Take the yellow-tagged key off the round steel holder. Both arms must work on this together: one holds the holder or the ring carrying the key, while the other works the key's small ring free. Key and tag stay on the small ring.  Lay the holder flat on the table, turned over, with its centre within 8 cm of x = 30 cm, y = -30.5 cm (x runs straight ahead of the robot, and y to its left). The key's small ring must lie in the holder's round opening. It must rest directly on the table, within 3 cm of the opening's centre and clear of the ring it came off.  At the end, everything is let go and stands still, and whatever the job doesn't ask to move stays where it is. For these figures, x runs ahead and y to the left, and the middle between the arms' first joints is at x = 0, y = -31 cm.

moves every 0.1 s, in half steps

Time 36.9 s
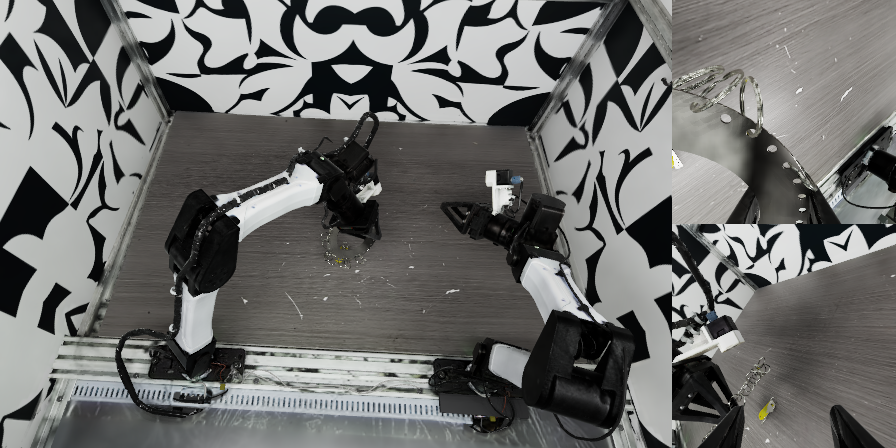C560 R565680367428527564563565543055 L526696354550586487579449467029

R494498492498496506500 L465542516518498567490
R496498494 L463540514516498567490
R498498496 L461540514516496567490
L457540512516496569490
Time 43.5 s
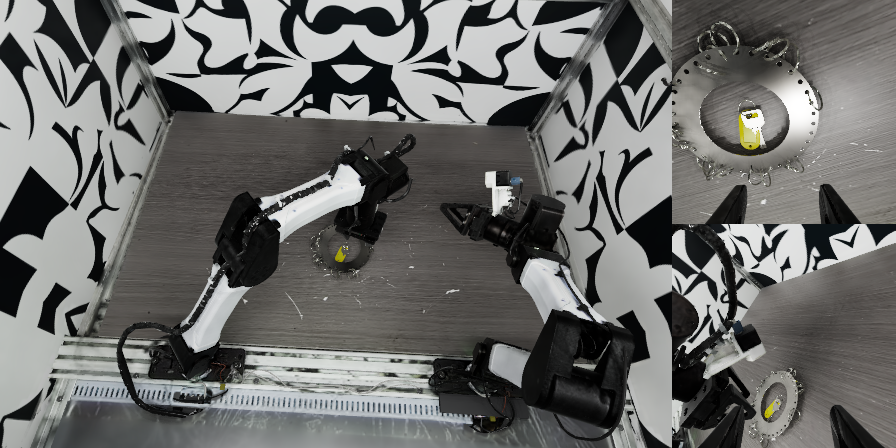C560 R564680366427525563560567544055 L517704356500600499593500463046

L500512500
L500512500
L500512500
L500512500
L500510500
L500510500
L500510500
L500510500
L500508500
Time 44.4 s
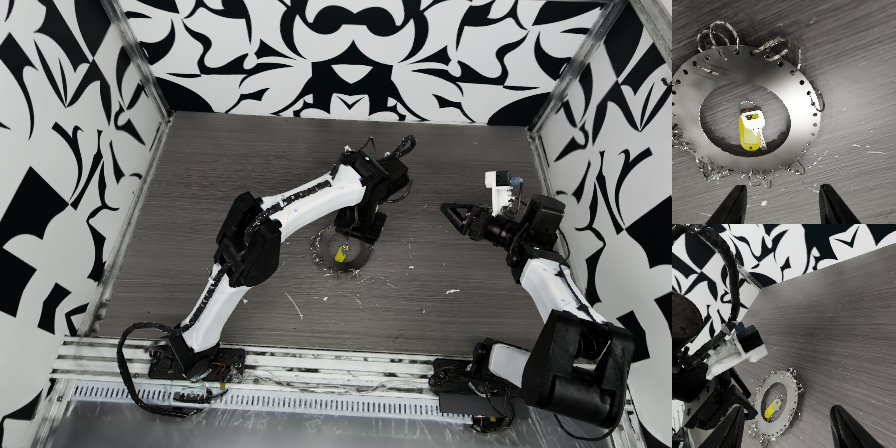C560 R564680366427525563560567544055 L517705357499600498593500463046

L500504500
hold
hold
hold
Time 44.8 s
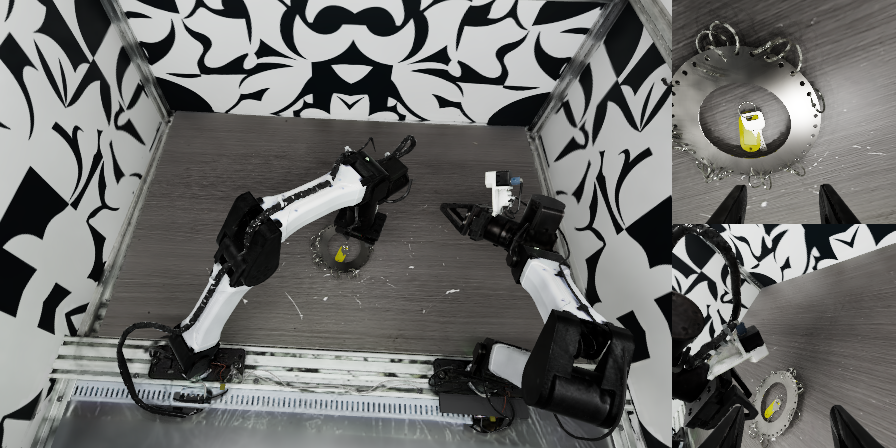C560 R564680366427525563560567544055 L517705357499600498593500463046

hold
hold
hold
hold
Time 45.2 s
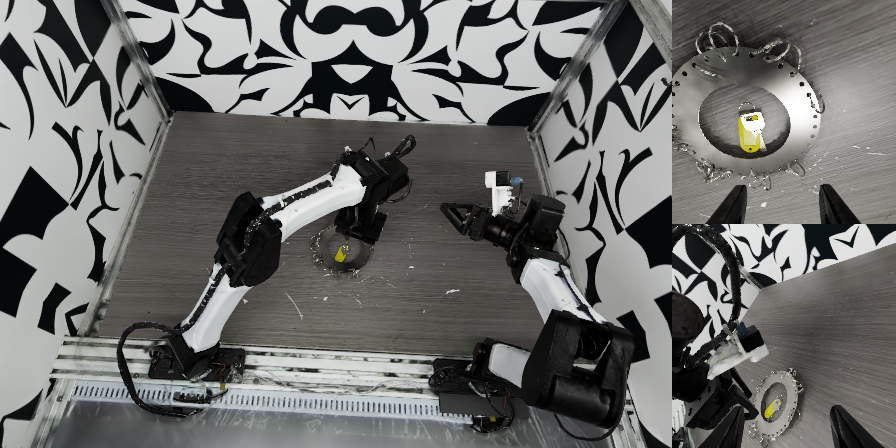C560 R564680366427525563560567544055 L517705357499600499593500463046

hold
hold
hold
hold
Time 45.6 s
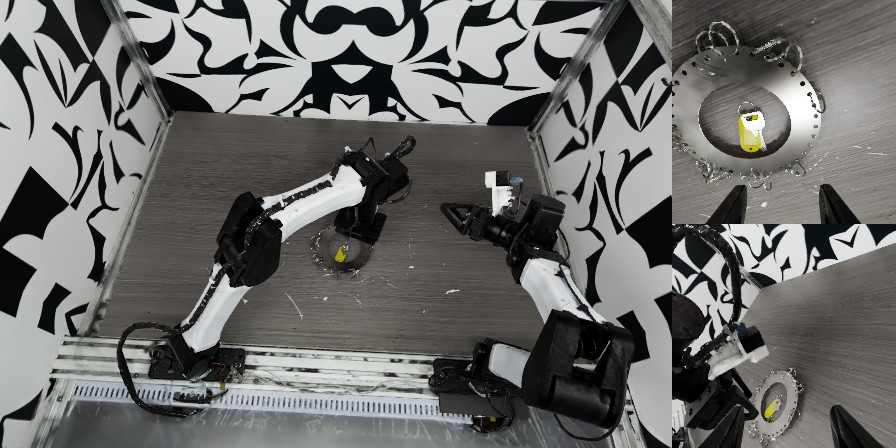C560 R564680366427525563560567544055 L517705357499600498593500463046

done
